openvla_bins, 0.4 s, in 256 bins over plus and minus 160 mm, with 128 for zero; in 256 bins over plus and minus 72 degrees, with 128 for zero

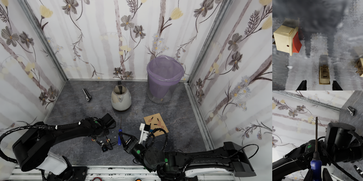R -68 207 595, -74 -51 44, 16 50 85, 14. L -231 279 848, -15 37 92, -92 29 -27, 32. Camera 864, 2 -65 -76

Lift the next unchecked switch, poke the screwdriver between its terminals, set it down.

128 128 128 128 128 128 0 128 128 128 128 128 128 85
